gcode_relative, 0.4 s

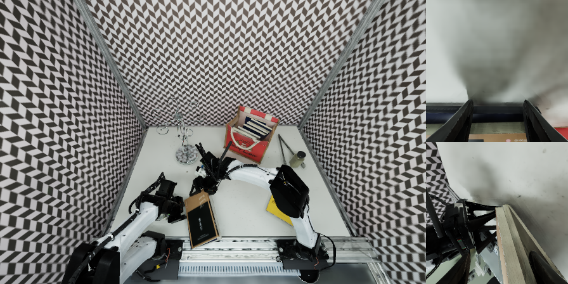R 209 149 85, -37 64 -67, 15 -67 -73, 62. L 150 217 15, 10 -36 -93, 97 23 1, 54. Camera -42 64 796, 63 1 -78, 0 -100 -1

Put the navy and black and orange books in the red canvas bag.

T1 G91 G1 X1.1 Y1.3 Z-0.8 A0.1 B-0.2 C-0.1 S62.1
T2 G91 G1 X-0.2 Y-0.5 Z0.2 A0.0 B0.0 C0.0 S54.3
